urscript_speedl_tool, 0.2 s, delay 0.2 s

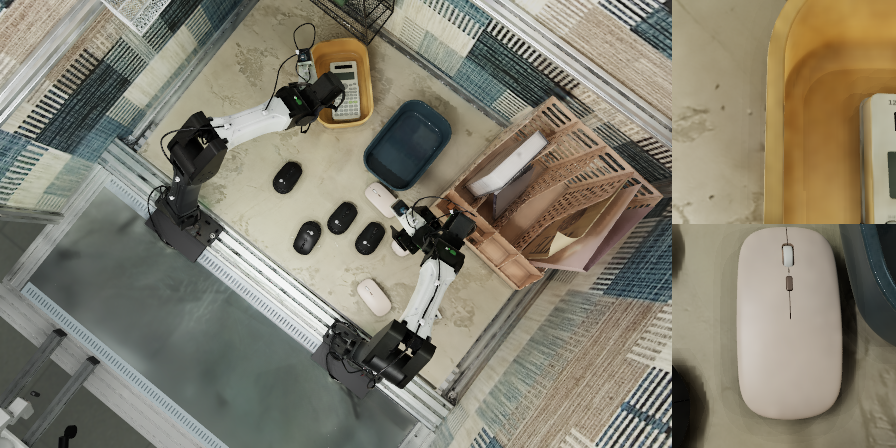R 159 1103 75, -39 79 48, 73 -5 68, 70. L -82 1119 447, 3 76 65, 99 -11 8, 66. Camera 1187, -2 100 6, 100 2 0

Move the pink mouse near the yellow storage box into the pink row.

speedl(in_tool([0.003, -0.001, 0.016, 0.00, 0.00, 0.00]), a=5) # right
rq_move(66) # right
speedl(in_tool([0.007, 0.001, -0.004, -0.01, 0.04, -0.01]), a=5) # left
rq_move(78) # left
